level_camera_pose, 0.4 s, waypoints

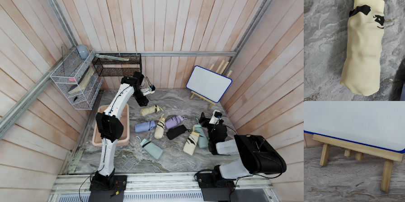R 404 671 422, 20 9 97, 98 2 -21, 85. L -61 622 509, 25 94 24, 49 9 -87, 69. Camera 800, 0 77 63, 100 0 0
R601668355520509597598502479085 L485656377525594524549509413069

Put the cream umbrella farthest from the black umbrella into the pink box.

L489658376530594518538505408069
